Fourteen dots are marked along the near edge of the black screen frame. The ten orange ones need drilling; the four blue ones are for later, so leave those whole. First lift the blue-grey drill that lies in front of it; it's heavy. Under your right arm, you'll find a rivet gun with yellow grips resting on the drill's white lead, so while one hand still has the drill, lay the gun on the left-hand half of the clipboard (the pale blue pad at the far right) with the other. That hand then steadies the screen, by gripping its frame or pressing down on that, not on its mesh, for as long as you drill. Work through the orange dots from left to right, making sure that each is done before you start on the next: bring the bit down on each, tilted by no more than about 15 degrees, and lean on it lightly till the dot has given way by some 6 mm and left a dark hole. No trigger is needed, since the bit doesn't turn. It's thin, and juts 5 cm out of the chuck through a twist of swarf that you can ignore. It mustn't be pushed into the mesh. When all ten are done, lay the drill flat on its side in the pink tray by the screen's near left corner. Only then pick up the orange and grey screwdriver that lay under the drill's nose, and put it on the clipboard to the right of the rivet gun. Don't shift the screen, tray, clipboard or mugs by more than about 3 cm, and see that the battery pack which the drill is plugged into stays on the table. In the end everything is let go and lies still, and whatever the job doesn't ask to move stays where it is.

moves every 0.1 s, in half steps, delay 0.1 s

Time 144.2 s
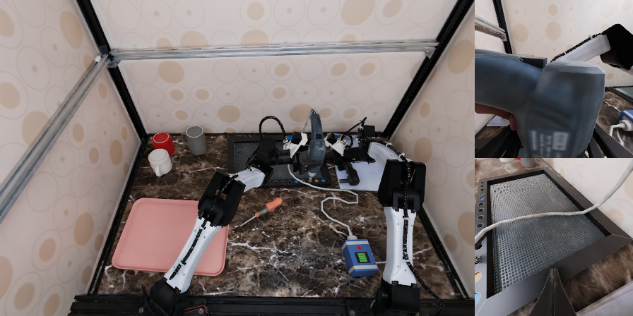C549 R581715430426558533541501591000 L565676404599487498499505400076

R504524493494502494500 L501512504495500503490
R504524493494502494500 L501512504495500503490
R504524493494502494500 L501510504
R504524493494502494500 L501510504
R504524493494502494500 L501510503
R504524493494502494500 L499510502
R504524493494502494500 L499510502
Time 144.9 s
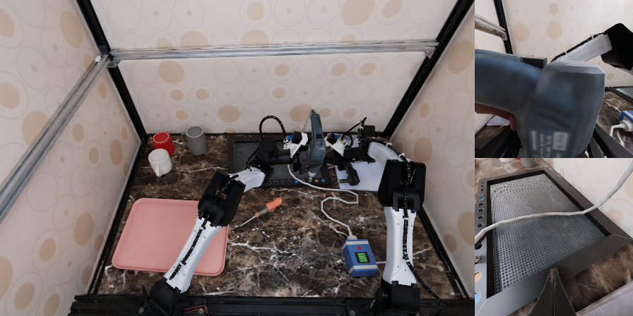C549 R581715430426558533541501591000 L565676404599487499499504400076

R504524493494502494500 L500510500
R504524493494502494500 L500510500
R504524493494502494500 L500510500
R504524493494502494500 L500510500
R504524493494502494500 L500510500
R504524493494502494500 L498508499
R504526493494502494500 L498508499
R504524493494502494500 L498508499
R504524493494502494500 L498508499
R504524493494502494500 L500508500
R504524493494502494500 L500508500
R504524493494502494500 L499486497503500499490
R504524493494502494500 L497462497508498496490
R504524493494502494500 L497464497508500496490
R504524493494502494500 L497466497508498496490
R504524493494502494500 L497466497508498496490
R504524493494502494500 L497466495508500496490
R504524493494502494500 L497466497508500496490
R504524493494502494500 L497466497508498496490
R504524493494502494500 L497466497508500496490
R504524493494502494500 L497466495508500496490
R504524493494502494500 L497468497508500496490
R504524493494502494500 L497468495506500496490
R504524493494502494500 L497470497506500496490
R504524493494502494500 L497470497506500496490
R504524493494502494500 L497470497506500496490
R504524493494502494500 L499472496505500497490
R504524493494502494500 L499472497505500497490
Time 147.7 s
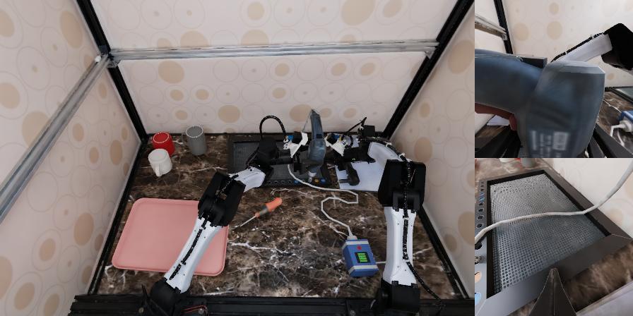C549 R581715430426558533541501591000 L565676404599487499499504400076

R504524493494502494500 L499472497
R504524493494502494500 L499474497
R504524493494502494500 L499474497
R504524493494502494500 L499474497
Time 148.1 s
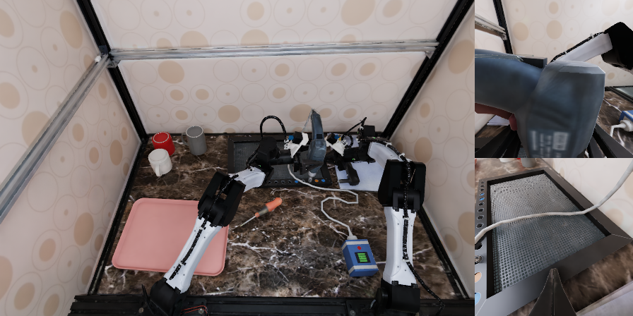C549 R581715430426558533541501591000 L565676404599488499500504400076

R504524493494502494500 L499474497
R504524493494502494500 L499476497504500495490
R504524493494502494500 L499476496504500495490
R504524493494502494500 L499476497504500495490
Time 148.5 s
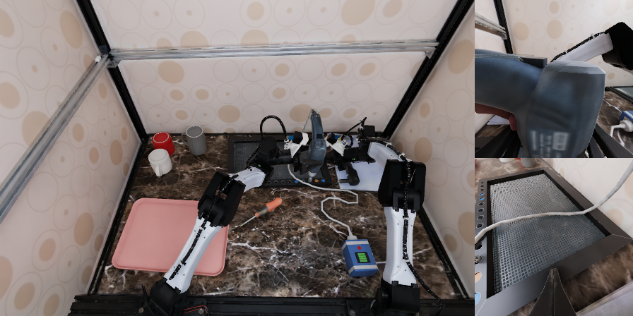C549 R581715430426558533541501591000 L566676404599488499500504400076

R504524493494502494500 L497476497506500496490
R504524493494502494500 L497476497506500496490
R504524493494502494500 L497478497506500496490
R504524493494502494500 L499478497506500496490
R504524493494502494500 L499478497508500496490
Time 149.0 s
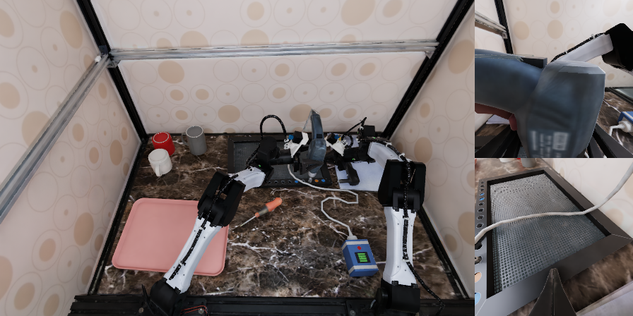C549 R581715430426558533541501591000 L565676404599488499500502400076

R504524493494502494500 L499478497508500496490
R504524493494502494500 L499480497508500496490
R504524493494502494500 L499482497508500496490
R504524493494502494500 L499486497508500496490
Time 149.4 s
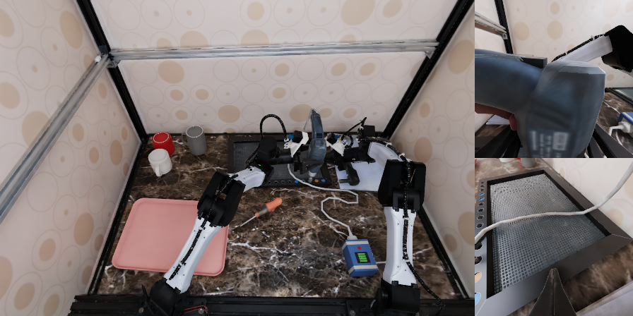C549 R581715430426558533541501591000 L565675404599488499500502400076

R504524493494502494500 L500490500505500497490
R504524493494502494500 L500494500
R504524493494502494500 L500496500
R504524493494502494500 L500496500
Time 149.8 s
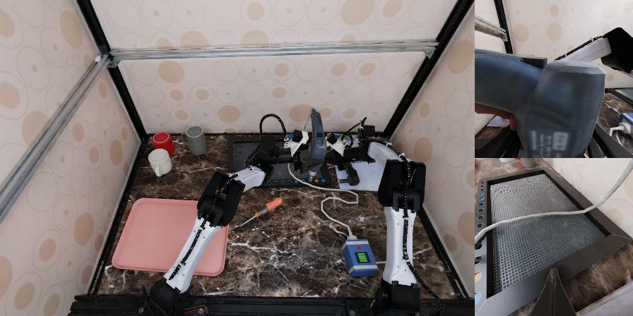C549 R581715430426558533541501591000 L565674404599487499500504400076

R504524493494502494500 L500496500
R504524493494502494500
R504524493494502494500
R504524493494502494500
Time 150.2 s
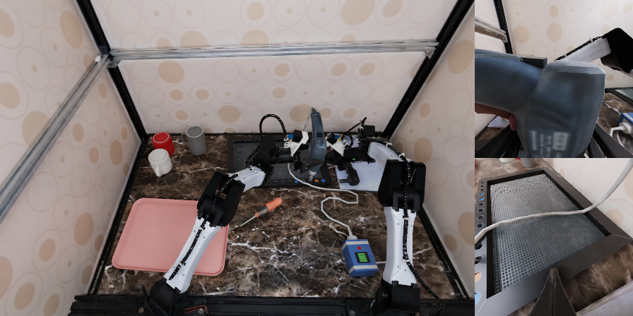C549 R581715430426558533541501591000 L565673403599487499500504400076

R504524493494502494500
R504524493494502494500
R504524493494502494500 L518482497503502499490
R504524493494502494500 L535466497503504499490
R504524493494502494500 L536472499
R504524493494502494500 L534498498
R504524493494502494500 L532544500492502506490
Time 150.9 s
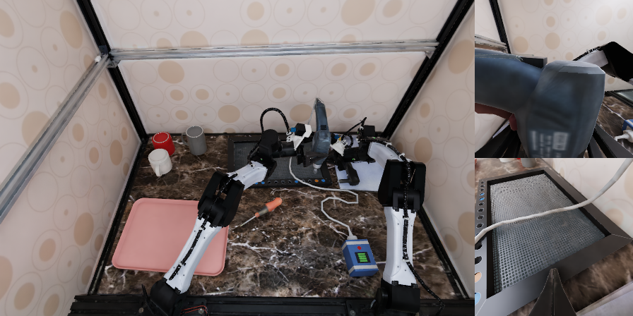C549 R581715430426558533541501591000 L567663403598482497499512401076

R504524493494502494500 L529576507484502510490
R504524493494502494500 L523582514482500511490
R504524493494502494500 L519586521482498511490
R504524493494502494500 L516596522479496512490
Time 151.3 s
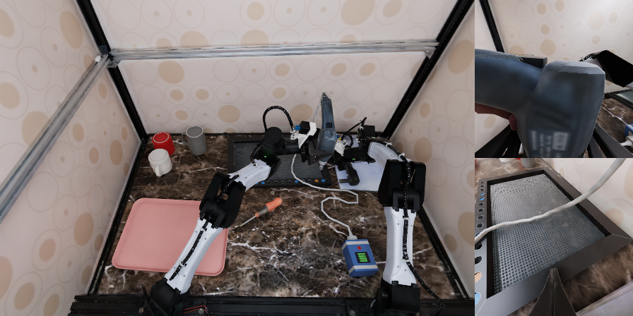C549 R581715430426558533541501591000 L570658401598480493496517401076

R504524493494502494500 L516600522477496514490
R504524493494502494500 L516600522477496514490
R504526493494502494500 L515600524477496514490
R504524493494502494500 L516596522477496514490
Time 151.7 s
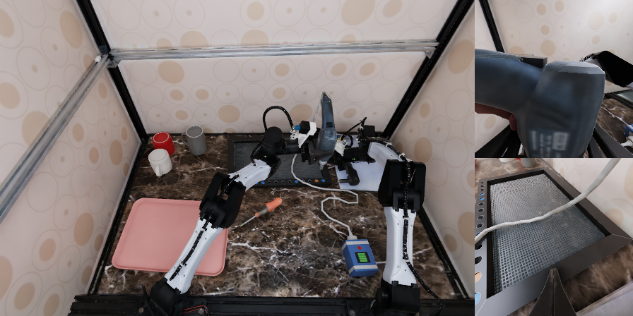C549 R581715430426558533541501591000 L570659401598481493496516401076

R504524493494502494500 L515584519479496512490
R504524493494502494500 L510556514485496508490
R504524493494502494500 L504520508493498502490
R504524493494502494500 L500484500
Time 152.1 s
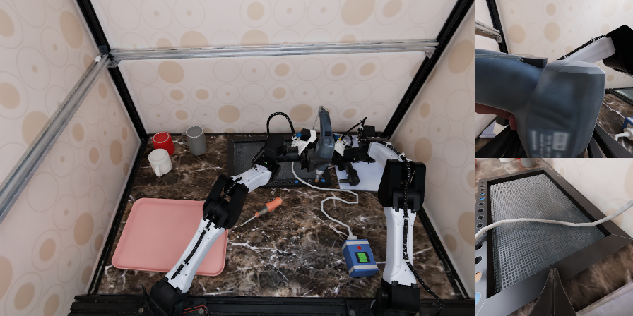C549 R581715430426558533541501591000 L572672403599487496497505400076

R504524493494502494500 L497470495508502494490
R504524493494502494500 L496472492508502494490
R504524493494502494500 L496474492508502494490
R504524493494502494500 L496476492508502496490
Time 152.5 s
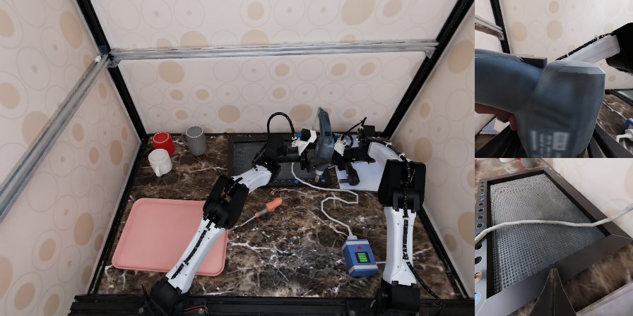C549 R581715430426558533541501591000 L572674404599487498499503400076

R504526493494502494500 L496476492508502496490
R504524493494502494500 L498480493508502496490
R504524493494502494500 L498480493508502496490
R504524493494502494500 L498482493505502497490
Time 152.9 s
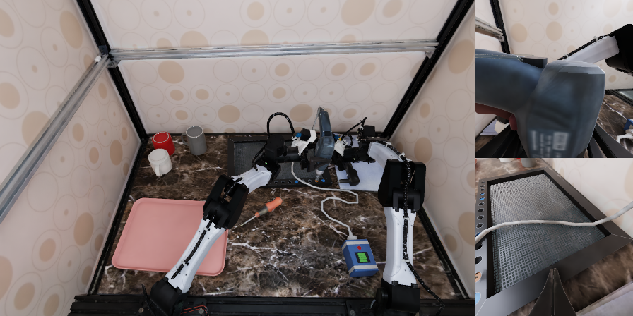C549 R581715430426558533541501591000 L572673404599487498499504400076

R504524493494502494500 L497486495
R504524493494502494500 L499488496
R504526493494502494500 L499490496
R504524493494502494500 L499490497
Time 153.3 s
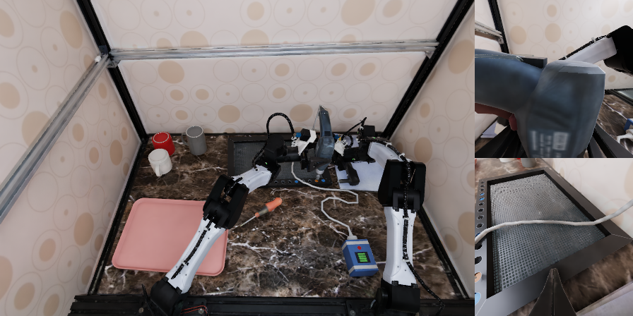C549 R581715430426558533541501591000 L572672404599486497498506400076

R504524493494502494500 L499490497
R504524493494502494500 L498490499
R504524493494502494500 L500490500
R504524493494502494500 L500490500
R504524493494502494500 L500490500
R504524493494502494500 L500492500
R504524493494502494500 L500492500
R504524493494502494500 L500492500
R504524493494502494500 L500494500
